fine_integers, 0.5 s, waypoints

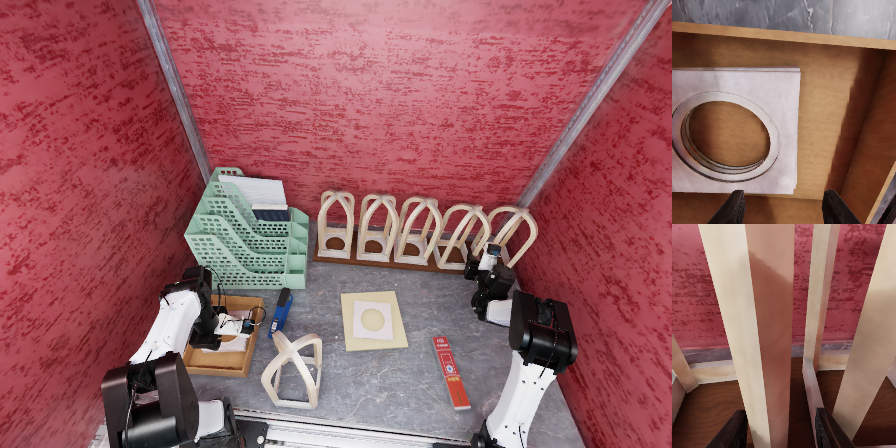R 566 -413 94, 98 -7 -17, -7 -100 0, 39. L 204 384 81, 0 0 -100, -99 -11 0, 45. Camera -78 53 872, 69 4 -72, 9 -100 3
56554,-41291,9426,23678,-841,19901,3911,20397,38375,8053,-23354,20960,-35,4495

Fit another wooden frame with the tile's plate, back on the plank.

57214,-40989,9873,23629,-622,20142,3922,20433,38317,8086,-23406,20981,-32,4508
